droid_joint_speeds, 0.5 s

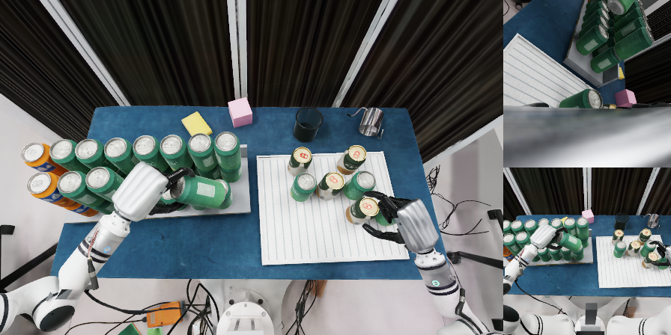R joints 13 -73 1 -76 -103 98 22, 344 -291 230, 27 85 -46, 68 16 71, 85, tips -28 78 137, -35 147 143, -42 84 99, -60 84 95, -65 80 62. L joints -36 -58 -5 -119 86 75 13, 375 134 293, 14 -75 -65, 68 -40 61, 62, tips 18 84 133, 32 136 144, 34 83 89, 46 79 72, 62 74 65. Camera 198 -12 861, 38 0 -93, 1 -100 0

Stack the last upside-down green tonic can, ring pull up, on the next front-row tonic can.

[0.05, 0.30, -0.07, -0.06, 0.05, -0.27, -0.28, 0.08, 0.000, 0.000, 0.000, 0.000, 0.000, 0.000, 0.000, 0.000, 0.000, 0.000, 0.000, 0.000, 0.000, 0.000, 0.000, -0.17, 0.63, 0.07, -0.17, -0.22, -0.39, 0.13, 0.85, 0.000, 0.000, 0.000, 0.000, 0.000, 0.000, 0.000, 0.000, 0.000, 0.000, 0.000, 0.000, 0.000, 0.000, 0.000]
